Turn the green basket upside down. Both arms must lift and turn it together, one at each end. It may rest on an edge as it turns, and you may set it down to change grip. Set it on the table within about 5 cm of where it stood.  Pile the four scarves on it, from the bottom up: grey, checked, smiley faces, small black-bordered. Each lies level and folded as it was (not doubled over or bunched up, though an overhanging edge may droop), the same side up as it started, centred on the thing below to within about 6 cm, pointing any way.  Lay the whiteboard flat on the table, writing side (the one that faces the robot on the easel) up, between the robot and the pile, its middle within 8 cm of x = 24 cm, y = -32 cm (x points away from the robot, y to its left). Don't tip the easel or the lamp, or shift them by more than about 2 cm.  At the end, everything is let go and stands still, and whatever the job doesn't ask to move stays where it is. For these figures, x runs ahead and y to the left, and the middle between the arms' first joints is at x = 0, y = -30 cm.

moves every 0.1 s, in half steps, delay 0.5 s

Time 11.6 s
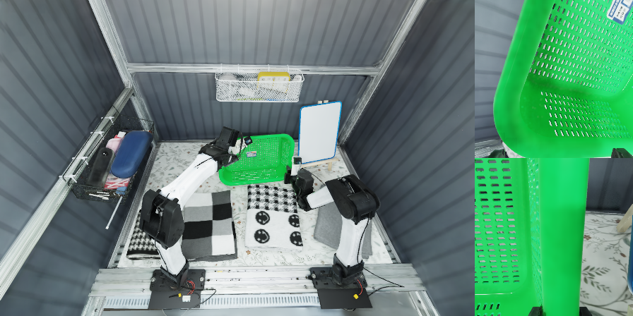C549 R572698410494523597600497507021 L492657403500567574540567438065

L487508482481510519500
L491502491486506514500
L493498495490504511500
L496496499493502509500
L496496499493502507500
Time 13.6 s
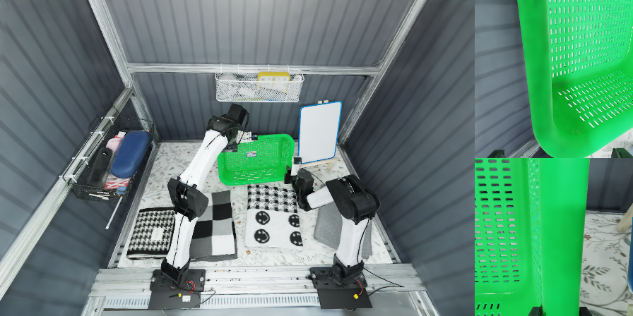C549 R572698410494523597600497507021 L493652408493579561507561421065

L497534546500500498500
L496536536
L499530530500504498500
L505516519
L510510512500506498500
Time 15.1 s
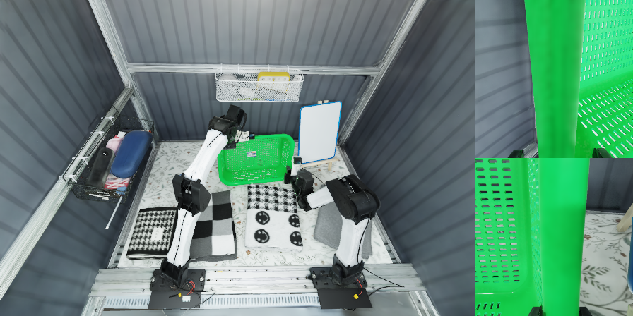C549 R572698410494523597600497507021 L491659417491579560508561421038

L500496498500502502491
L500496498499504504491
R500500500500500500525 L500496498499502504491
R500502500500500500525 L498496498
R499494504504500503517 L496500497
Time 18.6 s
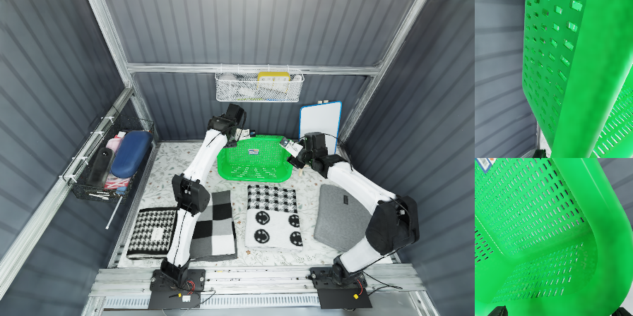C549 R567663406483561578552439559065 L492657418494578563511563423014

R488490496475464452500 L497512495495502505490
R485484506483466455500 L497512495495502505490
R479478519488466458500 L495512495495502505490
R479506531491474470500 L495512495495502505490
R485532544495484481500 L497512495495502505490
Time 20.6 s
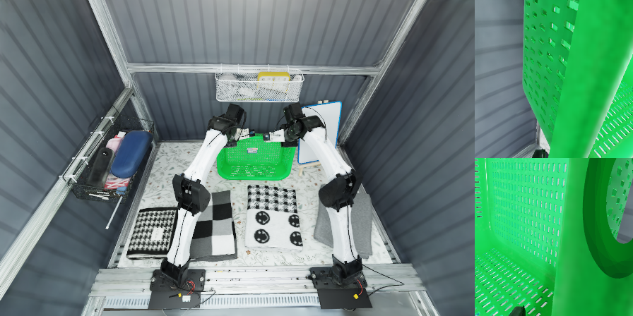C549 R557661424491580559492441580037 L491657418491577563514564424015

R517506480491496491491 L509508491493514503490
R515508482491496493491 L507508493495512503490
R514480478501498494491 L508482487503512505490
R510452475513498496490 L509456483514510504490
R511422471527498498490 L509426479528510504490
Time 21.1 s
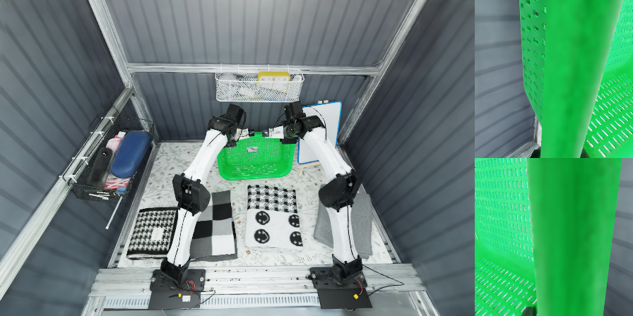C549 R556659427490577563494436577028 L490657418490577563515563424017

R506394473540498500490 L507394481541508507490
R496376485556496505490 L500372490558506507490
R484364499569496511490 L491350503572502507490
R472382512563494514490 L480356513565500508490
R467394517564494516490 L473360516569498511490
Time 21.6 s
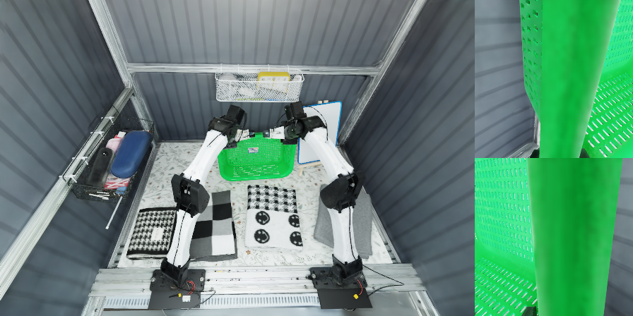C549 R559658424492577563493436577028 L492658416491577563513564424017

R467408515566494517490 L473370514571498513490
R471426505568492517490 L475386504573496514490
R473420504572494516490 L477380504579496513490
R474412508578494517490 L476374508583496511490
R476408508582494517490 L477370506585496512490
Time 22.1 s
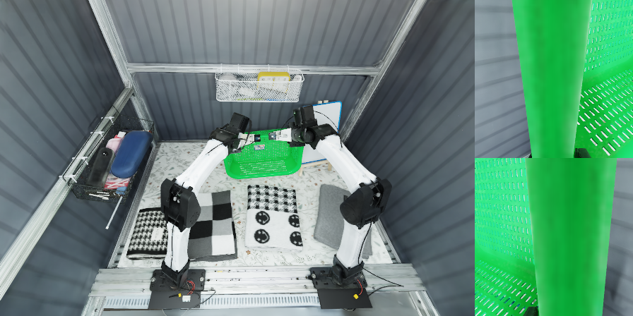C549 R562647419494561579492421561025 L496651412494563577512577438018

R481414505582494517490 L479374505585496512490
R484418499582496517490 L480378499586496510490
R485424496582496517490 L479386495586498510490
R487428490584496519490 L480390489586498510490
R494440489582498519490 L482400489584498509490
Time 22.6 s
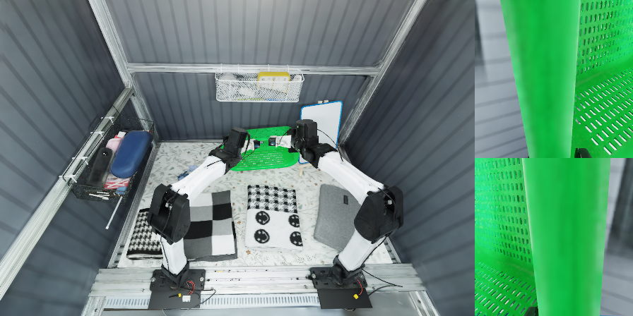C549 R562649418491542590493409541025 L496654411492543590509590457019

R498460489580498519490 L485420490582498509490
R499492494560500516490 L489452494561500510490
R499510494543498513490 L491468494545502511490
R501508492531498511490 L495466495534504514490
R501504492525500510490 L496462497530504513490
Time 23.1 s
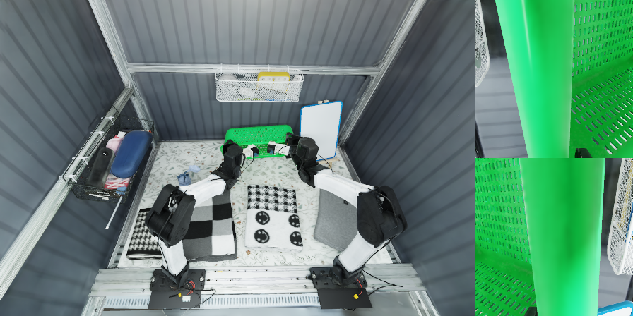C549 R560651417487506599496400506025 L494655411489507599506600493019

R501494492523500510490 L498454500526506512490
R503500492519500509490 L498458500522506514490
R503504492517500509490 L498460500520506513490
R503510492515500508490 L498468500520506513490
R503514492513500506490 L500472500518506513490
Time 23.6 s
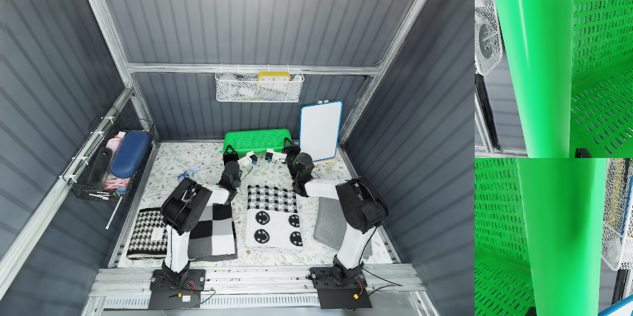C549 R560660418487492599498400491024 L494664411486494599504600507019

R503518492509500506490 L500474500516508513490
R503522492507500507490 L500476500514508514490
R503526492505500507490 L500478502512508514490
R505530493505500507490 L502482502510508514490
R505532493 L502484502510508514490
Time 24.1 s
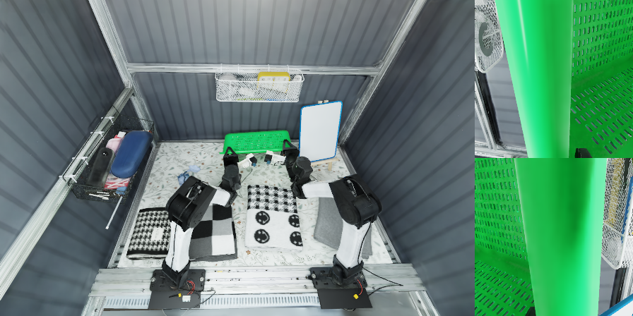C549 R559662419487486598499401486024 L493667411485489598504599512019

R505530493 L502484502508508511490
R505528493 L502482502508508511490
R505526493 L501482504506508511490
R505526493 L501480504506508511490
R503524494 L501480504506508511490
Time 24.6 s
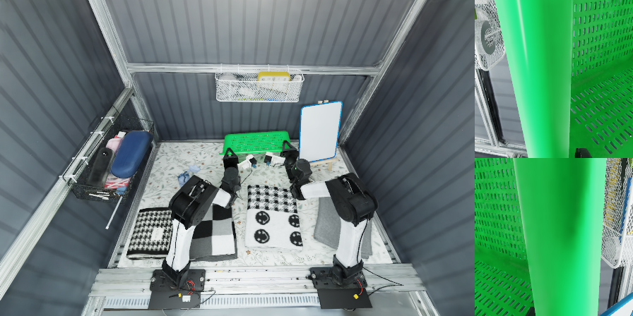C549 R559664419486484598500401483023 L493668411485486598503599514019

R501520496 L499480504507508509490
R498514498 L497480504507508507490
R498512500 L495480505507506505490
R498510500 L495478505507506505490
R498510502 L495478505507506505490
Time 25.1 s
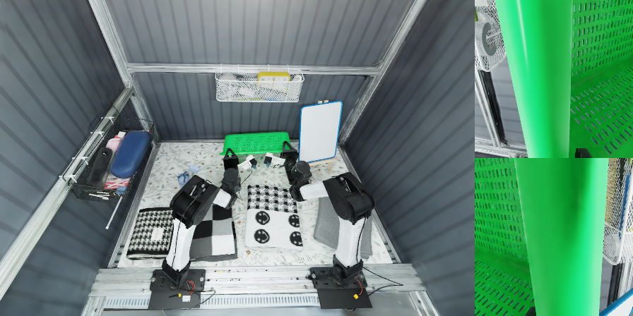C549 R560665418487481597501402481023 L494668410486485598501599515019

R498510502 L495478505507506505490
R496508501 L497478506507506505490
R498508502 L495478505507506505490
R498508502 L495478505507506505490
R496508501 L495478505508506503490
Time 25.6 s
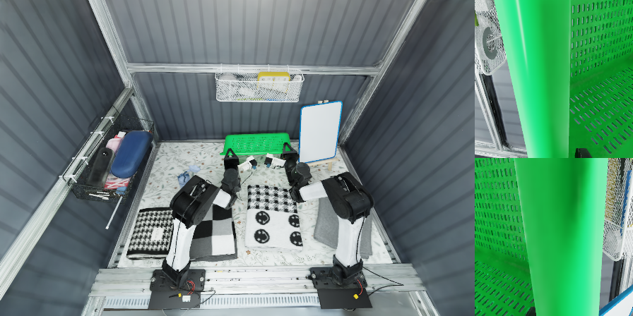C549 R560666418488481597503402481023 L494668410487485598500599515019

R498508502 L495478505508504503490
R498506502 L495478505508504503490
R498508502 L495478505508504503490
R498506502 L495478505508504503490
R498506502 L497480506506504503490
R498506502 L497480504506504503490
R498504500 L497480504506504503490
L497480504506504503490
R500506486492510497516 L493482505500512502520
R503510470486520496516 L491486505494518501520
R500510460484516499523 L491486493491516493528
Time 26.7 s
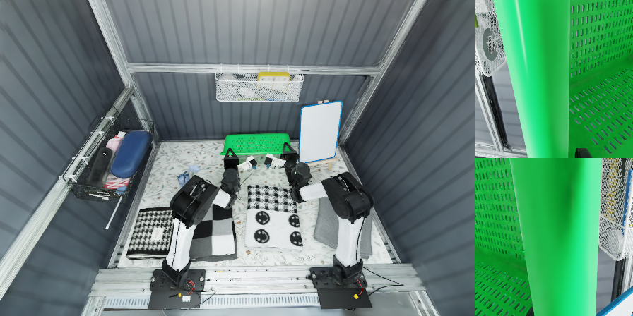C549 R560666418488481597503402481023 L494668410488485598499599515019

R485468451499504518513 L518432477510518465512
R483456453504500525512 L529406468520514451512
R471444455509496532506 L536392467526512441506
R466452456509494534500 L540398468524510437500
R464454458508494536500 L543408468523510435500
R466466462504496537500 L545416473521508432505
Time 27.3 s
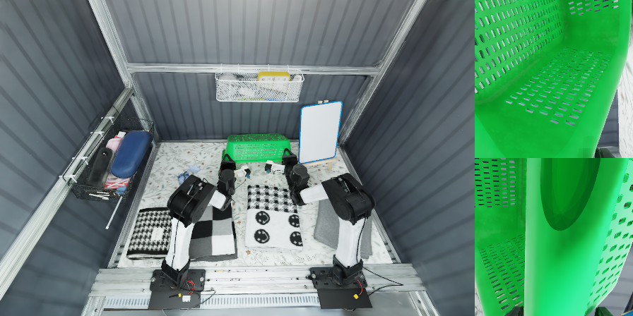C549 R564679415495501600487401500047 L488685410489505599475597492047

R465474466502496537500 L542422478519506432505
R464478470500498538510 L543424485517502432508
R462482472498498538509 L544422489515502431506
R459474477500498540506 L548422493515500430500
R456464483502498541500 L547424495515498431500
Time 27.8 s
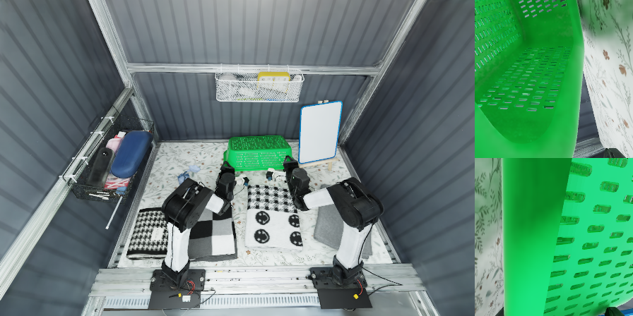C549 R566686408498515599482403514057 L487692403488519597470593478056

R456458483504500541510 L550430494511498433511
R455456479502500541510 L550430490510496435510
R453462476498500540516 L552424490508494435516
R452472472492500537511 L552430490504494438511
R451474474488500537506 L554428492502494439506
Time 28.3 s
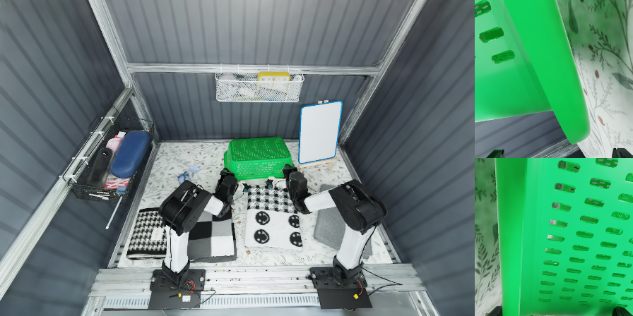C549 R567698402501534594480408533066 L486700398487534593472589464065

R451476476484500534500 L556428495502494439500
R448470482488500535505 L561422500504492438500
R448462486490500535505 L564416504506492438500
R445458487492500535500 L565412508506492436500
R443454489492502535500 L567408511506490436500
